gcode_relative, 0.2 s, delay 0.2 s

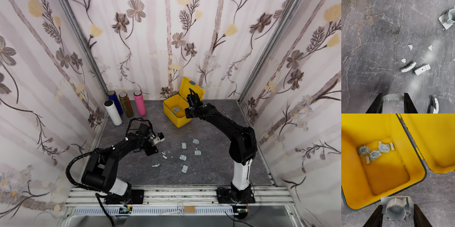R 473 -81 168, 61 10 -79, 21 -98 4, 41. L 258 151 47, 13 -47 -87, -86 -49 14, 28. Camera -131 62 897, 63 -1 -77, -1 -100 1

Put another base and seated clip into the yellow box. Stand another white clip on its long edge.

T1 G91 G1 X24.1 Y13.3 Z-25.1 A0.4 B-0.8 C1.2 S35.6
T2 G91 G1 X16.0 Y-4.7 Z-6.4 A-10.1 B-5.6 C-11.3 S23.1
